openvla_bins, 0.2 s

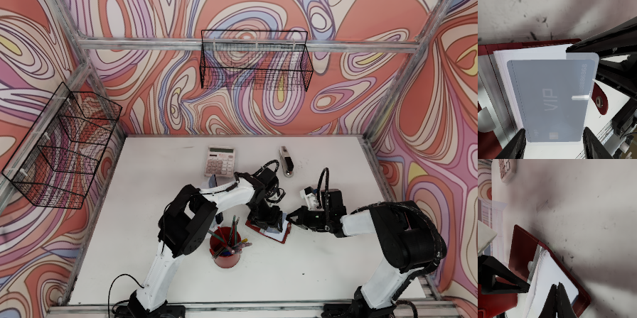R 180 215 946, -74 10 66, 63 44 64, 0. L 119 241 906, 46 72 52, 78 -5 -62, 55. Camera 891, 1 -63 -77

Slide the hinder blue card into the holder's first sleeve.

128 128 128 128 128 128 0 128 128 128 128 129 128 190
